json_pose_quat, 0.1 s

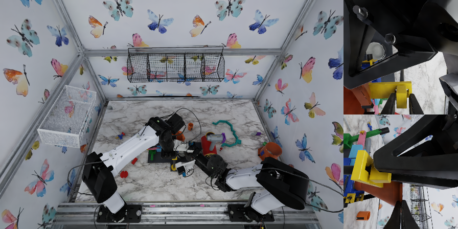R 258 3 182, 71 70 0, 1 0 100, 4. L 216 51 174, -1 -25 -97, -100 6 0, 20. Camera -114 60 881, 63 0 -77, -1 -100 0
{"right": {"position": [0.258, 0.003, 0.182], "rotation": [0.269, 0.275, 0.653, 0.653], "gripper": 0.004}, "left": {"position": [0.216, 0.051, 0.174], "rotation": [0.091, 0.680, -0.722, 0.088], "gripper": 0.020}}

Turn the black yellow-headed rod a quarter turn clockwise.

{"right": {"gripper": 0.000}}
